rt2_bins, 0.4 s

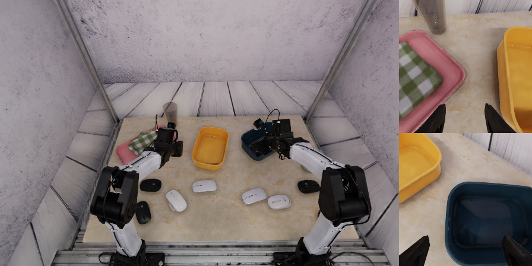R 468 -212 132, 64 25 -72, 50 -85 16, 86. L 467 186 110, 71 -17 -68, -16 -98 8, 46. Camera -131 65 885, 66 1 -75, 0 -100 -1

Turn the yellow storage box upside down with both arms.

0 147 167 125 124 147 183 0 137 86 125 121 152 112 121
